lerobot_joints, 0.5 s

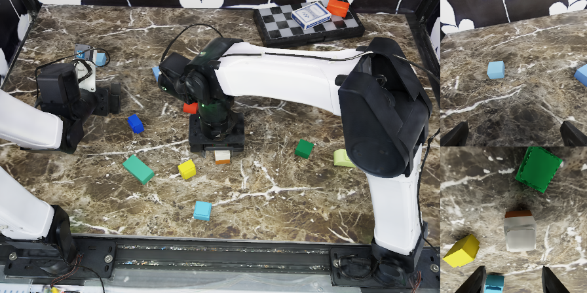R joints 58 116 93 -68 1 55, 208 14 71, -1 -3 -100, 4 -100 3, 55. L joints -1 90 22 42 -2 10, 382 303 70, 89 2 -45, -5 -99 -16, 93. Camera -152 -1 689, 52 2 -86, 3 -100 0
{"right_j1.pos": 58.1, "right_j2.pos": 116.4, "right_j3.pos": 92.7, "right_j4.pos": -67.8, "right_j5.pos": 0.7, "right_j6.pos": 54.8, "right_grip.pos": 59, "left_j1.pos": -1.2, "left_j2.pos": 90.3, "left_j3.pos": 21.8, "left_j4.pos": 42.1, "left_j5.pos": -2.5, "left_j6.pos": 9.5, "left_grip.pos": 100}

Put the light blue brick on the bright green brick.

{"right_j1.pos": 74.4, "right_j2.pos": 110.6, "right_j3.pos": 86.4, "right_j4.pos": -66.0, "right_j5.pos": 0.0, "right_j6.pos": 79.6, "right_grip.pos": 59, "left_j1.pos": -1.2, "left_j2.pos": 90.3, "left_j3.pos": 21.8, "left_j4.pos": 42.1, "left_j5.pos": -2.5, "left_j6.pos": 9.5, "left_grip.pos": 100}
